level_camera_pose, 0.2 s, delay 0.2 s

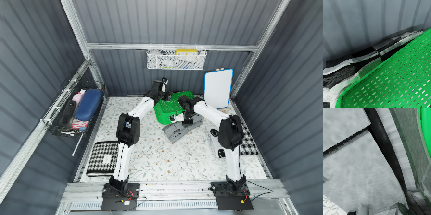R 171 779 523, -4 99 11, -3 -12 99, 42. L 28 672 724, 35 53 77, 91 0 -41, 90. Camera 864, 1 76 65, 100 -1 0
R543695381496599511497488599042 L507668431535553577591500459090

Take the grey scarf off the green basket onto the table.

R536699378497599510475489596026
